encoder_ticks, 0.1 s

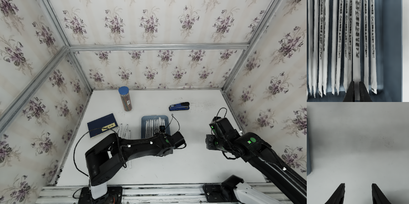R joints 26 56 51 -63 15 29, 203 -245 166, 46 -4 -89, -9 -100 0, 40. L joints -62 108 69 -38 -20 -60, 228 -2 39, 40 -1 -92, 0 -100 1, 7. Camera -60 51 789, 65 -1 -76, -2 -100 0
2345,2687,2630,1332,2214,2381,40,1338,3280,2832,1612,1822,1360,7

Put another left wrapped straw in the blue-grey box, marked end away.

2345,2687,2630,1332,2214,2381,40,1333,3281,2811,1616,1806,1347,22
